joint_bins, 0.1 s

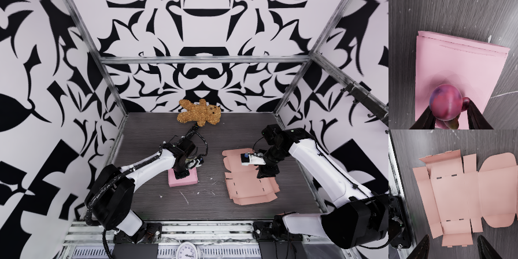R joints 11 81 72 -82 -11 -74, 219 -230 168, -6 19 -98, 99 -9 -8, 60. L joints -37 94 63 -49 -2 37, 255 120 70, 12 -6 -99, -95 -29 -10, 39. Camera -48 65 802, 62 -1 -78, -1 -100 0

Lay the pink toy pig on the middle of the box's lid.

128 128 128 128 128 128 162 128 128 128 128 128 128 96
